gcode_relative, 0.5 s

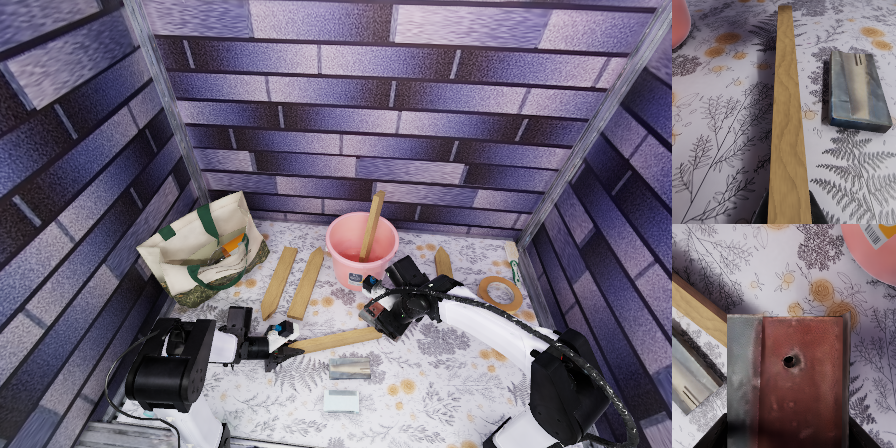R 297 -87 111, 25 30 -92, 77 -64 0, 62. L 258 145 25, 18 -88 -44, -98 -20 0, 18. Camera -115 51 885, 70 -1 -71, -1 -100 1

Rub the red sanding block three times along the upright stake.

T1 G91 G1 X-35.1 Y-12.6 Z-3.5 A-0.1 B-0.2 C7.1 S42.6
T2 G91 G1 X-1.9 Y1.0 Z0.5 A0.9 B0.9 C0.4 S31.7
